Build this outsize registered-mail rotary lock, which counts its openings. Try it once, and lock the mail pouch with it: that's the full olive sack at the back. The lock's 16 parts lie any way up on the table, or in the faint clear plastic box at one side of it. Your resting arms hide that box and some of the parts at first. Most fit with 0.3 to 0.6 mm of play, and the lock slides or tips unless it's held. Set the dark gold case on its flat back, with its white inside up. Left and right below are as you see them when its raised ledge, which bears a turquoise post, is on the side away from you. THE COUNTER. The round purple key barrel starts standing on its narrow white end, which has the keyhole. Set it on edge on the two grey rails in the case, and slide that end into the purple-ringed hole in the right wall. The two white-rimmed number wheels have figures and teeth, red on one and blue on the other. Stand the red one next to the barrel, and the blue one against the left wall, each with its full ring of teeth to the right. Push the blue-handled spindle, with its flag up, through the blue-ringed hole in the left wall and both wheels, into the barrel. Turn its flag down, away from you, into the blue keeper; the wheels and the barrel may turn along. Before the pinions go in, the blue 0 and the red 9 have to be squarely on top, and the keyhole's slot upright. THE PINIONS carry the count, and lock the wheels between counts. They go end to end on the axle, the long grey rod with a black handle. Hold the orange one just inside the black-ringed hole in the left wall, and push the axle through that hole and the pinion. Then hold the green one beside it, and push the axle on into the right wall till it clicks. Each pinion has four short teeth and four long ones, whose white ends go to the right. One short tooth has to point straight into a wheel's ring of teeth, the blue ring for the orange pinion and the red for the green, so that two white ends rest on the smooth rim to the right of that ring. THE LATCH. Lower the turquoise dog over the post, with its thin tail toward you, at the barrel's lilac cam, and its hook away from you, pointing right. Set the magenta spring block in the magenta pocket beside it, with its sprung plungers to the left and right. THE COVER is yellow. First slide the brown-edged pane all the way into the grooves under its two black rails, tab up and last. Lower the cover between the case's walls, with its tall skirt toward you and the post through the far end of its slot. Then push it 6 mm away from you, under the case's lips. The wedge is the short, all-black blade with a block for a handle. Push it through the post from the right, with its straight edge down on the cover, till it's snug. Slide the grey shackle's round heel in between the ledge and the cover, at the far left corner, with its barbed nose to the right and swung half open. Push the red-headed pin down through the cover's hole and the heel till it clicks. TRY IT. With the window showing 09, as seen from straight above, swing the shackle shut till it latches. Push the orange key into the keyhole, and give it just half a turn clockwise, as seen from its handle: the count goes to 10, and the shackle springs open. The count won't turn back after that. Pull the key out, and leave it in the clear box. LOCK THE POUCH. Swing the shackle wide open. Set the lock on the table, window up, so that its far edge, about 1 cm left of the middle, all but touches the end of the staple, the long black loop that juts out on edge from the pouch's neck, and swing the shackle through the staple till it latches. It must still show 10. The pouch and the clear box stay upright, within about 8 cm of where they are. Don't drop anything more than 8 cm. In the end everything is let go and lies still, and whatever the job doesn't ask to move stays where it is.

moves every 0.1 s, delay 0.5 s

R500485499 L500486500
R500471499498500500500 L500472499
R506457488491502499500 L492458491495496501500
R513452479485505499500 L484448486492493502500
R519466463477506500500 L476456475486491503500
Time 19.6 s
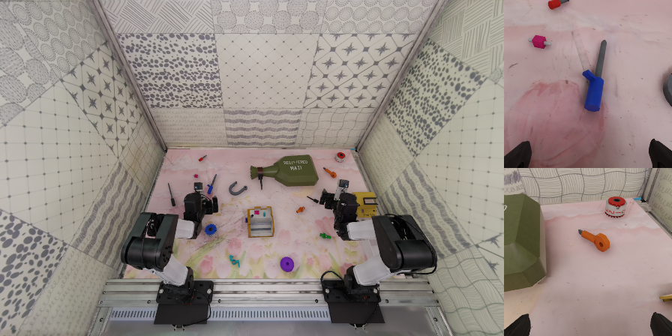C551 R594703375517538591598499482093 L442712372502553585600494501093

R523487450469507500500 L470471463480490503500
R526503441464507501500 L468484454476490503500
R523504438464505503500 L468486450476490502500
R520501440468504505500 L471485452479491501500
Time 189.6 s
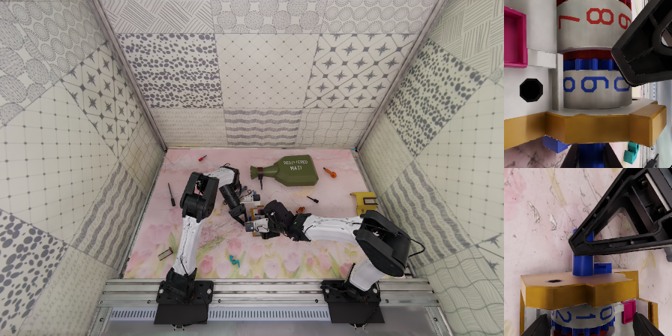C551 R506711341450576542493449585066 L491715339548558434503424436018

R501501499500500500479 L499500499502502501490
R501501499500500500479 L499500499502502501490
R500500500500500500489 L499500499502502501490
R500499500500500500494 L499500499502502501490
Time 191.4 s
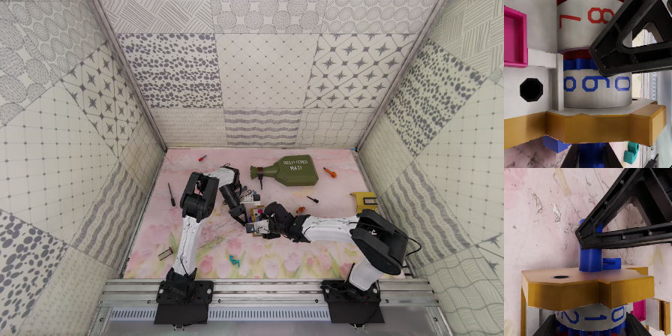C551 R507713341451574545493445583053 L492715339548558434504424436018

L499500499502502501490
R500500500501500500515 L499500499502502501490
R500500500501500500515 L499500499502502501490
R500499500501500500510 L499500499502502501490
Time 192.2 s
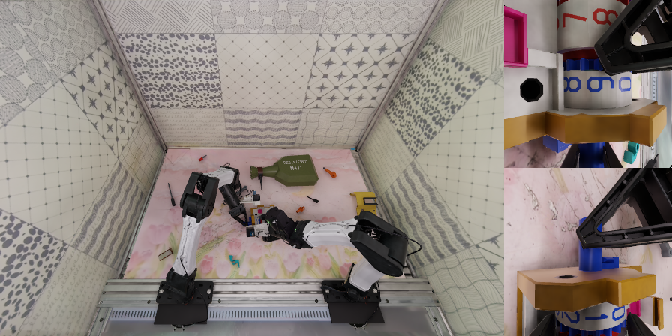C551 R508713341451571551494439579066 L492715339548558434504424436018

R498498499 L499500499502502501490
L499500499502502501490
L498500499502502501490
L498500499502502501490
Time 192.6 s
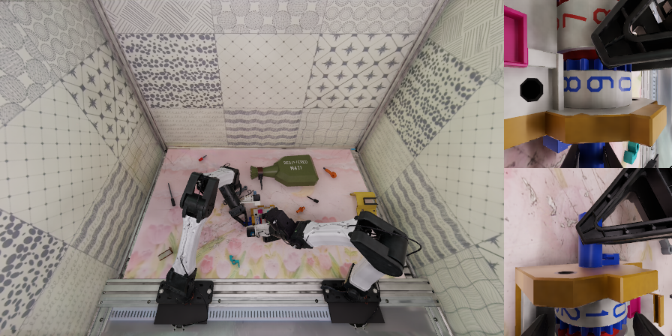C551 R508713341451571551494439579066 L492715339548558434504424436018

L498500499502502501490
L499500499502502501490
L498500499502502501490
L499500499500500500516
L499499499497499498516
L499499499497499498514
L495500501
L492502502498499502500
L492502502498499503500
L492502502498499503500
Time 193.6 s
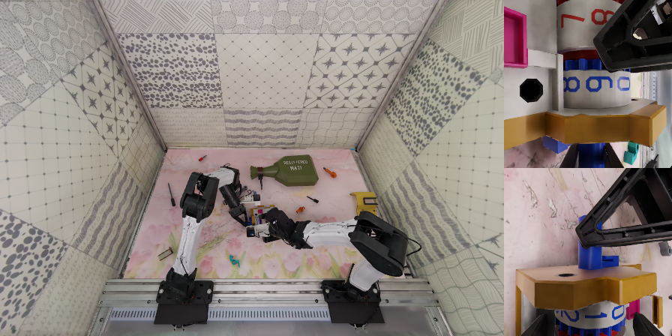C551 R508713341451571551494439579066 L493715339550556434502423436031

L493502501498499503500
L493501500499500503500
L494499501
L495499500
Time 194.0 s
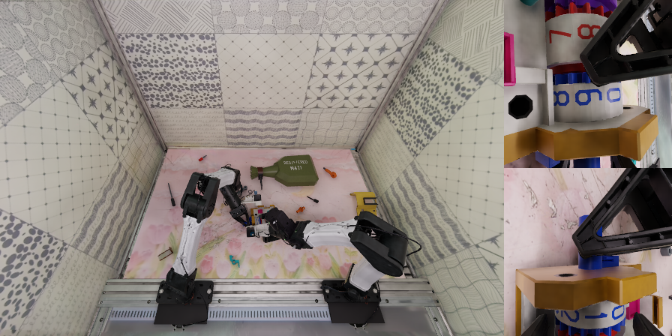C551 R508713341451571551494439579066 L494715339551555434500423436032

L496500500
L497500500
L497500500
L498500501
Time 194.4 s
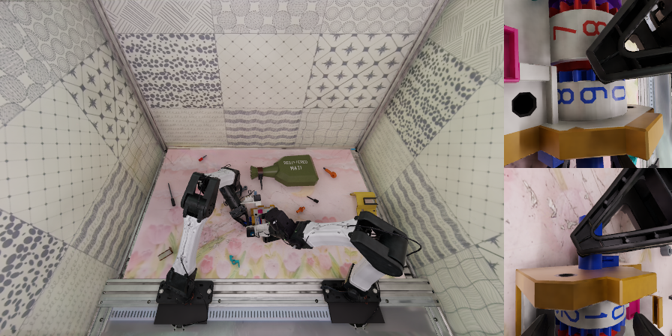C551 R508713341451571551494439579066 L493715339551554434501422437032

hold
hold
hold
hold
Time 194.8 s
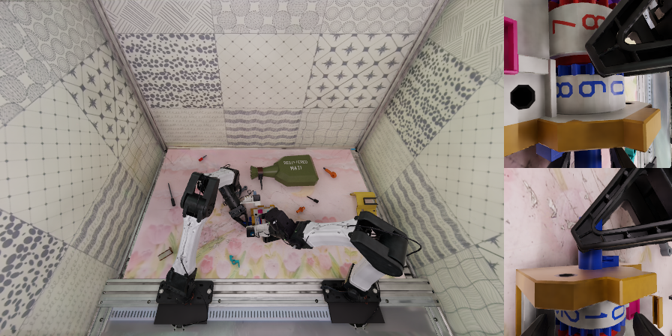C551 R508713341451571551494439579066 L492715338550555433501422437032

hold
hold
R500498498 L497497504499499499500
R500496496 L493495507498498498500
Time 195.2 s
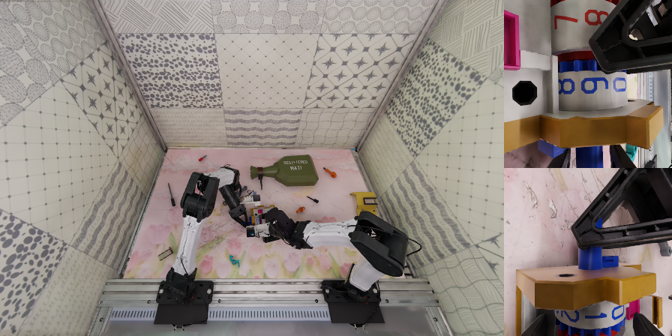C551 R508713341451570551494439579066 L492715339549555433502422437032

R502487492 L486488514500497499500
R503480489499500497500 L481484518502496501500
R512472496497501490500 L481485510503492505500
R519469505495501483500 L483485500503488509500
R523481507495502483500 L489486493502489509500
R536494508493501477500 L492485498507486509500
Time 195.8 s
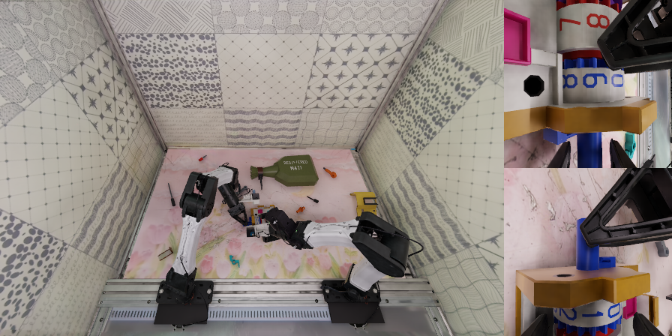C551 R507711340450570551494438578066 L490713342552556435503423437032

R548505508490499471500 L492488503509483509500
R553505513488498469469 L489490502509479509500
R553504514486496470469 L489490506510476509500
R542515505487496475484 L494494508509482506500
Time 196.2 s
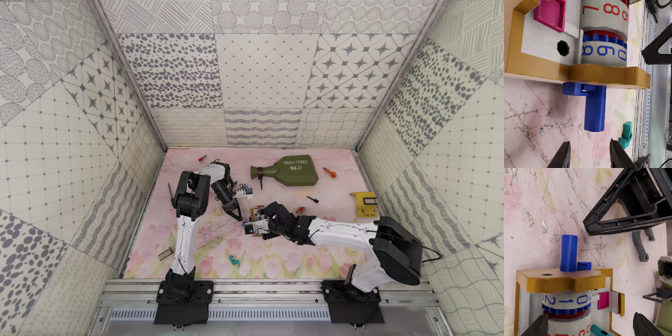C551 R506696341451571550490438578066 L484710343554559440515423438032

R542523500483494475500 L495494509509482506500
R544523501481493476500 L494495509509481506500
R535518502484494481500 L494496506508484504500
R540517505483495482500 L493492509509482504500
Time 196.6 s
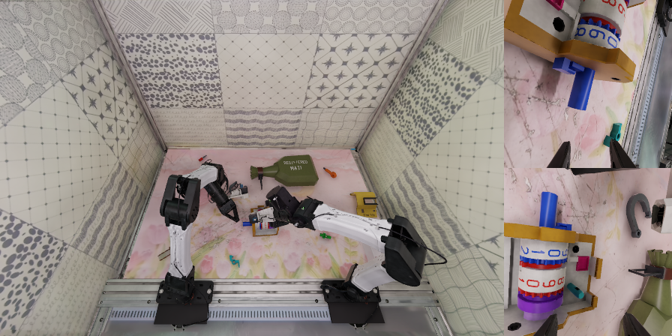C551 R517690348468582547480445581036 L480705341557567453534428440032

R541520503480493481500 L493492510509480503500
R534520501481493484500 L494494508508483503500
R538522503479493484500 L493492508509482502500
R540524500477492484500 L493491510509480502500
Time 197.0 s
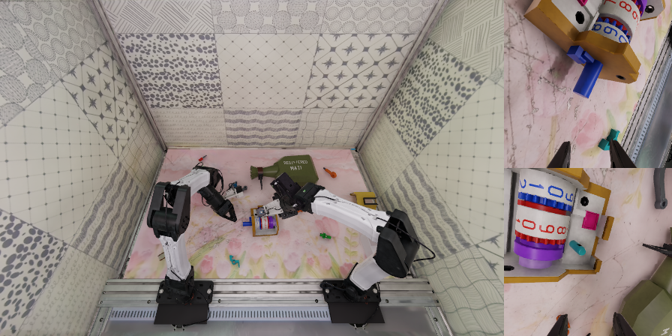C551 R528692353483591537469459586036 L478703340559573465550433444032

R534522499479493487500 L493494508508483501500
R536527498477493488500 L493491510509482501500
R536529496475493488500 L493491511509481500500
R530527496477494490500 L493493509509483500500
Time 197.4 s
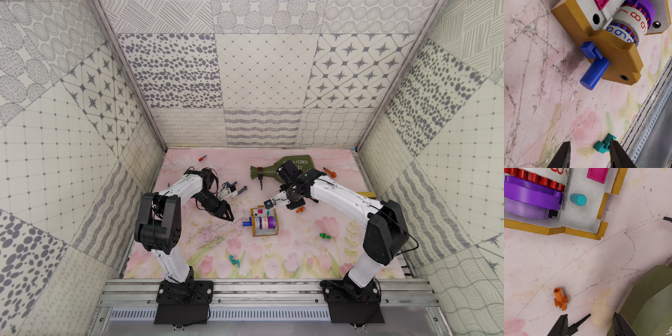C551 R537693358493596526461474588036 L475701340561576478561437452032

R526531492478494492500 L494492510509484499500
R520531486479494493500 L495493511509486499500
R515530486480495495500 L496494511508488499500
R514528488482496495500 L497494511508490499500
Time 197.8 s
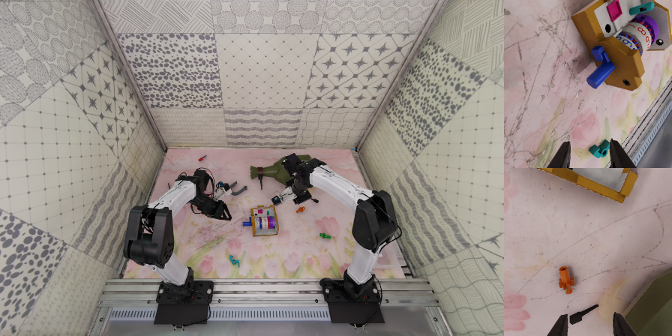C551 R546698363501599511456491589036 L472699339562578491571440463032

R514524487484497496500 L497495511508491499500
R513520486485498496500 L498496510508493499500
R511517486486498496500 L498496510508494499500
R509514486488499496500 L497494510508493499500
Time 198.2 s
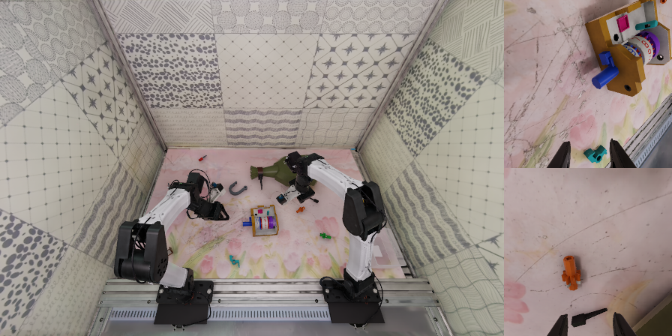C551 R552705366506600499452504588036 L470697338562578502576441472032

R508512485489499496500 L495493509509490498500
R509510484489500497500 L494491508510488498500
R508510484489500497500 L494490509510487498500
R508510484489500497500 L497492511509491498500
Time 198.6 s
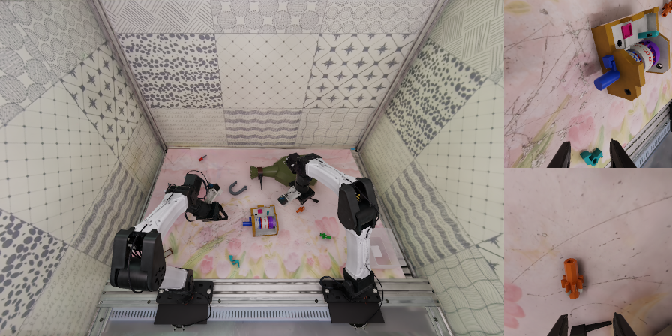C551 R553709367507599493450510586036 L469696338562578507577441478032

R508510484490500496500 L498495512508494499500
R508509486491500497500 L500497512507497500500
R506506489493500498500 L500498511508498500500
R504503493496500498500 L500497511508499500500
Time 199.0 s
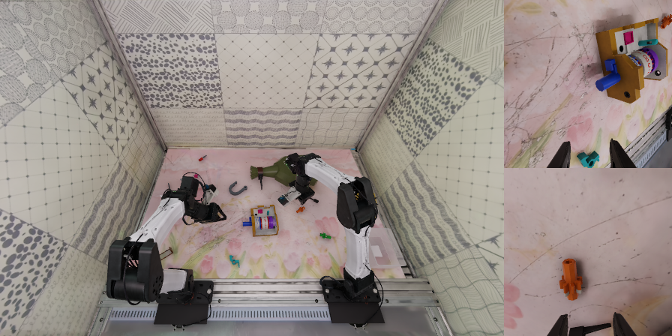C551 R553709367507599492450510586036 L467695337562577515579440485032

R502501495 L500497510508499500500
R500501498 L501496510508500500500
L501496508506500500500
L501498506504500500500
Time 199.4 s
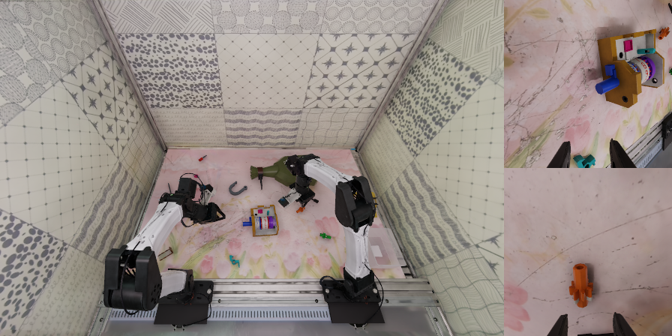C551 R555711364510599486450517585036 L467694338561577518579440488032

L500499503
hold
hold
hold
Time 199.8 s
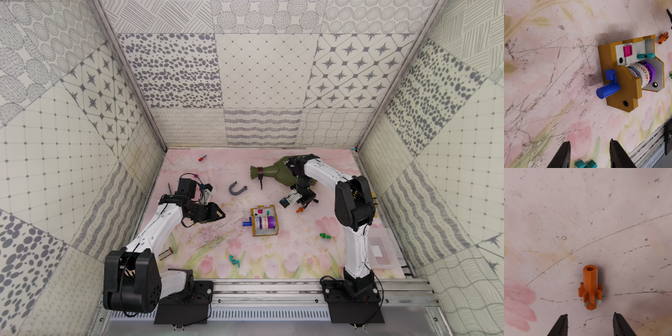C551 R556712363510598483451520585036 L467693340561576522579440486032

hold
R501507499500499500500
R502513499500498501500
R502516499
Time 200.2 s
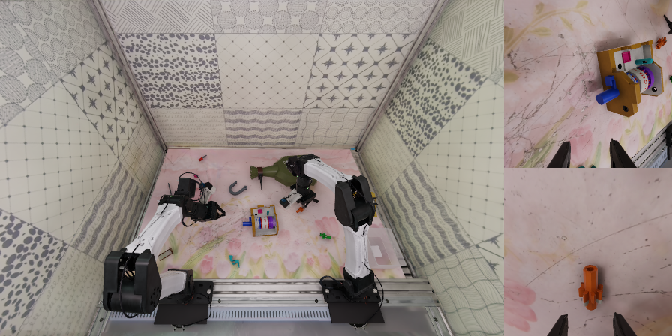C551 R556712363511598483451520585036 L467693341561576524579441485032

R500515501502497501500
R498510504503498502500
R498509505503498502500
R499508505503498502500
R499509504502499501500
R499508503
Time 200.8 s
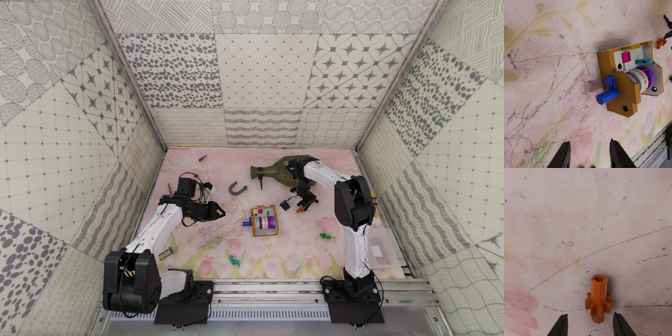C551 R556716361511597481450522583036 L467693341561576524579441485032

R499507504
R499507503
R500506503
R499504503
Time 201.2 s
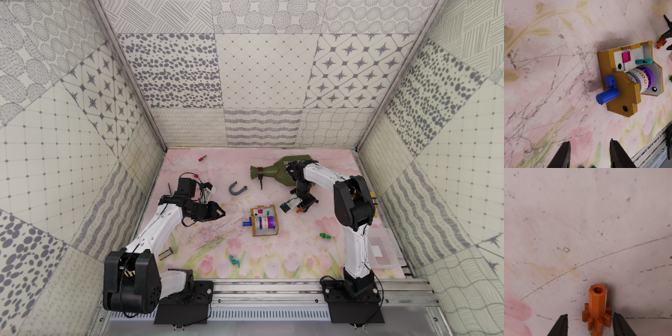C551 R557718360511598482449522583036 L467693341561576524579441485032

R499503503
R499502503
R500502503
R500502503
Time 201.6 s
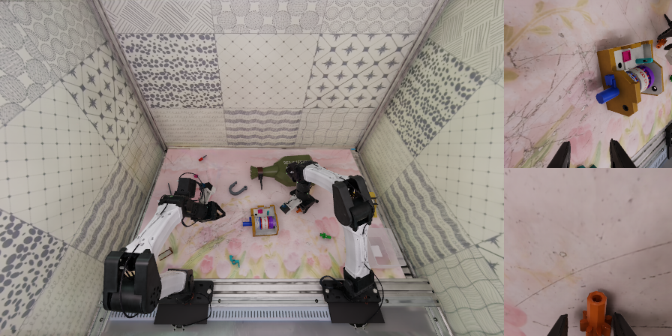C551 R557720360511598482449521583036 L467693340561576523579441485032

R500501502
R500501502
hold
hold
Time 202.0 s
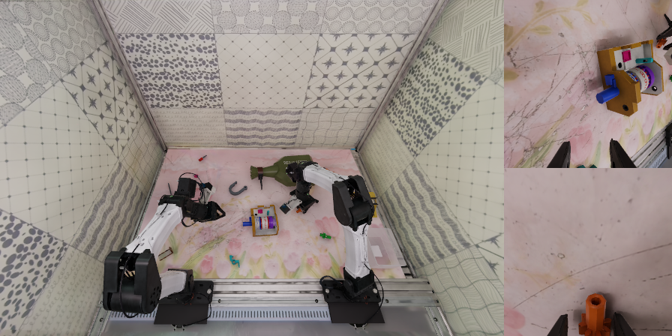C551 R556720361511598482449521583036 L467693340561576523579441485032

hold
hold
R501500500500500500465
R501500500500500500465
